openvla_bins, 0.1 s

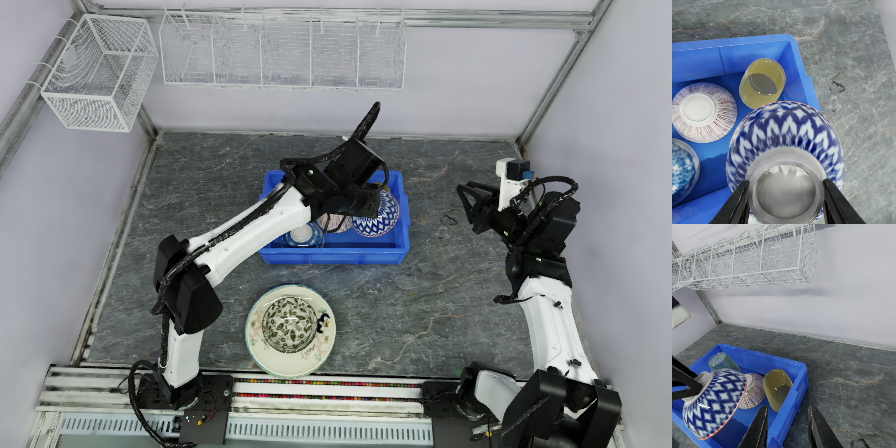R 266 -71 794, -52 -64 57, 84 -28 46, 28. L 64 -47 848, 39 3 92, 92 9 -39, 47. Camera 930, 1 -50 -86

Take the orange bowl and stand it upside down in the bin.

126 127 128 128 128 128 78 131 127 130 129 127 130 9
